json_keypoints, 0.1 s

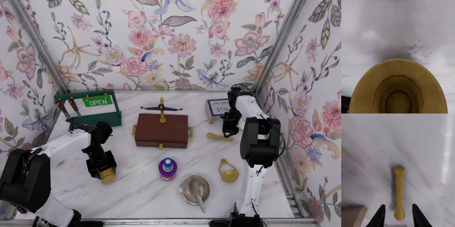R 410 -327 60, 1 4 -100, -98 21 -1, 37. L 208 213 52, -19 -11 -97, 47 -88 1, 58. Camera -144 -53 865, 64 0 -77, -1 -100 0
{"right": {"points": [408.0, -331.9, 179.8, 437.9, -333.5, 60.1, 381.8, -321.3, 59.7]}, "left": {"points": [231.1, 226.2, 169.4, 226.4, 178.4, 52.7, 189.5, 247.1, 52.1]}}

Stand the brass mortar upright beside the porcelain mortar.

{"right": {"points": [407.9, -331.9, 179.9, 437.2, -333.6, 60.2, 382.2, -321.6, 59.8]}, "left": {"points": [213.8, 215.9, 194.8, 209.4, 176.4, 80.1, 196.8, 211.1, 74.7]}}
